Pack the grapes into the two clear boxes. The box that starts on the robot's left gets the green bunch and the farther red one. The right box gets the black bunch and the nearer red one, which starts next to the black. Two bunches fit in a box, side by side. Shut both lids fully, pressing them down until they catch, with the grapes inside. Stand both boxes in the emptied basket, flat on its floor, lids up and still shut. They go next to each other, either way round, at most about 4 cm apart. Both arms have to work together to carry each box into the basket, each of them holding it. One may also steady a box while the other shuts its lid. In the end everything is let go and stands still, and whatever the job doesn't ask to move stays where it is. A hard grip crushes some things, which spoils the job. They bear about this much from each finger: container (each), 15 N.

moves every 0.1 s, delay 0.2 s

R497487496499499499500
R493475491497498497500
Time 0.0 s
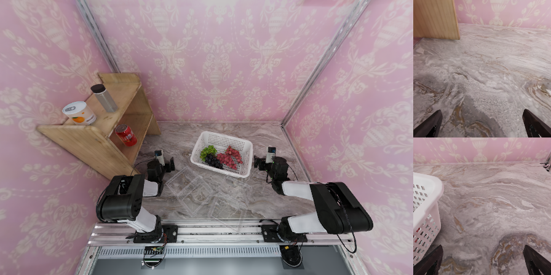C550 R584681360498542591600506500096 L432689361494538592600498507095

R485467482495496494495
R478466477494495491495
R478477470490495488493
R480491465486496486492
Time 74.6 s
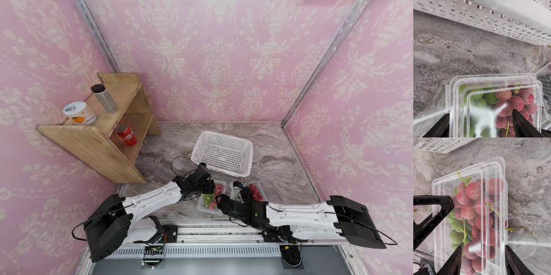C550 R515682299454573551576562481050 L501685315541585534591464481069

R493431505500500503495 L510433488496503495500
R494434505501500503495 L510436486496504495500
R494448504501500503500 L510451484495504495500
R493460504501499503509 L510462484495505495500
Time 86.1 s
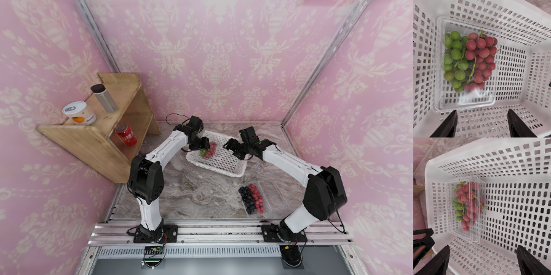C550 R532664360452577542576561477079 L496668362538588527592466483057

R527486473501489500500 L521487474502493496492
R527489471500487500500 L519490472502492496492
R534492467499486500500 L520493465501491496492
R528491474500489500500 L519492472501493496492
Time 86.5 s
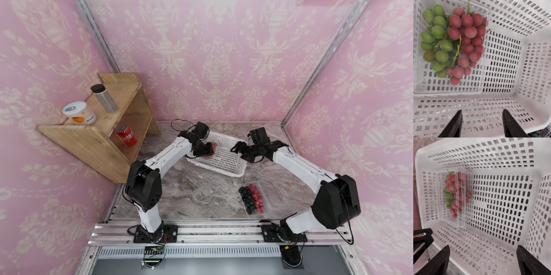C550 R541662354450578537578559480079 L502668354538589527593465486047

R525492472500488500500 L519491474501492495492
R526493469500486500500 L518493474501491495492
R531495465499485501500 L519496467501491496492
R526493471500488501500 L517493472501493496492
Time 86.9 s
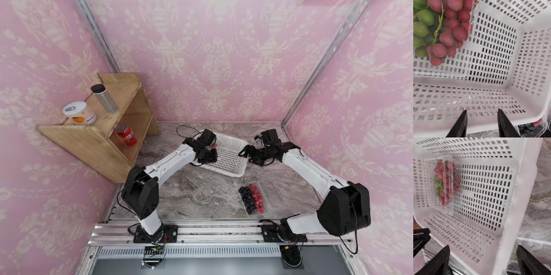C550 R552662348448580531580558484079 L508669344538589526593463491035

R524494469500487501500 L518492473501492495492
R524495467499486502500 L517494473501491495492
R530496464499485502500 L518497467500490496492
R524495469499487502500 L516495472501492496492
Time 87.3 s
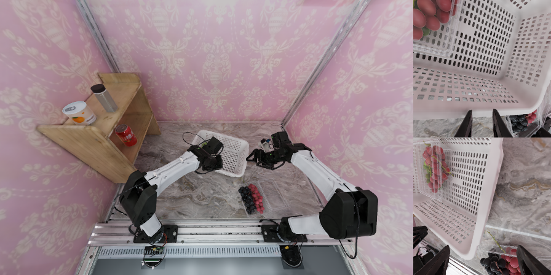C550 R562663342446581524581557489079 L514671335537589526593462496023

R521497467499486502500 L516495474501492495492
R522499466499485503500 L516496473501490495493
R528502464499486503500 L518498468500490495494
R520502469499488503500 L516496473500492495500
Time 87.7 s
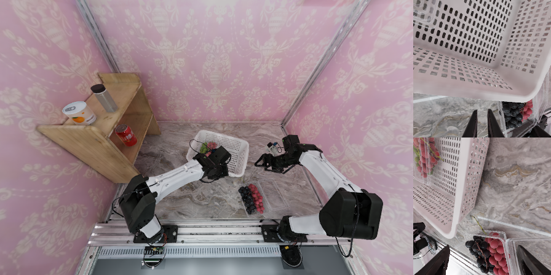C550 R573664334444581516582557496079 L521673325536589527592462502010

R517507468498487504500 L514497474500491495495
R519510469497486505500 L514499474500490495495
R525514467496486505500 L516502468500490496500
R518510472497488504500 L514500473500493496500
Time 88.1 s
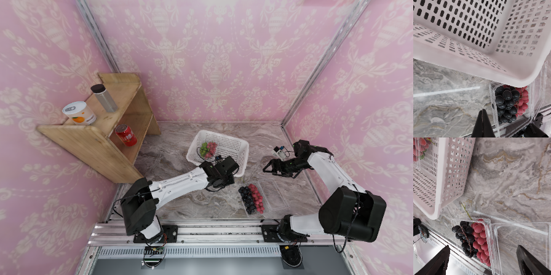C550 R582667328443581512582557502079 L526674316536589527592461507000

R516511471498487504500 L514502475500492496500
R517511471498487503500 L512505477500491497506
R519513471497489503500 L512508477499491498500
R517511473497490503500 L511511476499492498500
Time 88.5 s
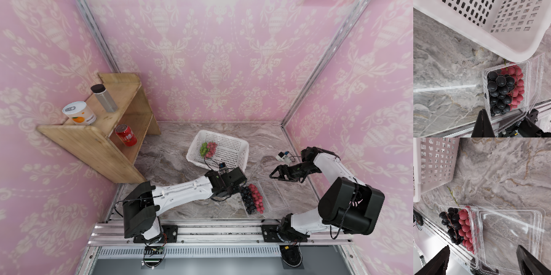C550 R591672322440580505580560508079 L533674306538588528590458512000

R510506477497491503500 L507511483499493499500
R507504479497492503500 L505509488500493499500
R504502480497493503500 L503507490500494499500
R503502481496494503500 L503507490500495499500
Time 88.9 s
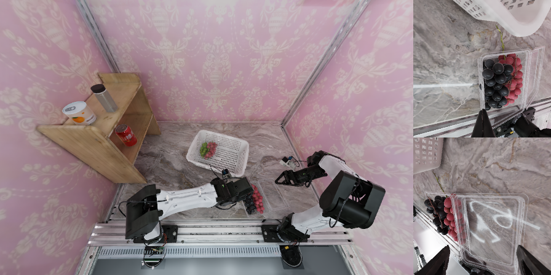C550 R597677318439579501579560512079 L537676300538588528589457516000

R502500482496495503500 L503506490500496499500
R501500483496495503500 L502506491500496500500
R500499483496496504500 L502507491500497500500
R500499484496496504500 L502506491500497500500
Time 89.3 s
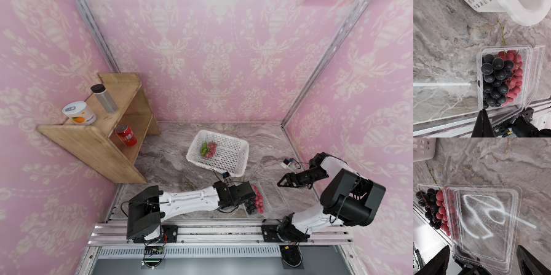C550 R600679316440580498579560515079 L538677298538588529588457518000

R499499484496497504500 L502504492500497499500
R497497486496497504500 L501503494
R495495487496498504500 L501502496
R494494489496498504500 L500502498
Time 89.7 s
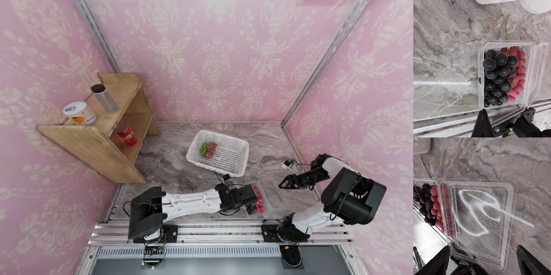C550 R602681314440580497578560517079 L539678296537589528588457520000

R494494489496499504500 L499502497
R494494489496499504500 L499502497
R494493489496499504500 L499502497
R494494490496499504500 L499502498
